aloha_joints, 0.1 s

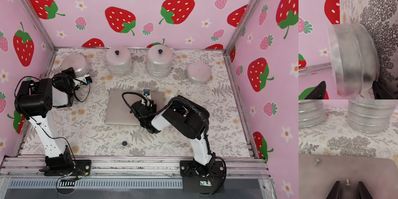R joints 53 116 44 33 47 28, 353 -49 26, 91 -1 -42, -1 -100 2, 28. L joints 8 120 47 53 1 91, 504 379 49, 93 12 -34, -33 -5 -94, 71. Camera -144 -49 891, 50 -1 -87, 0 -100 2
[0.141, 2.091, 0.824, 0.925, 0.014, 1.583, 0.77, 0.928, 2.016, 0.775, 0.578, 0.815, 0.496, 0.31]

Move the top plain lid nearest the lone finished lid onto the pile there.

[0.140, 2.093, 0.829, 0.917, 0.014, 1.584, 0.77, 0.928, 2.022, 0.781, 0.569, 0.812, 0.503, 0.18]
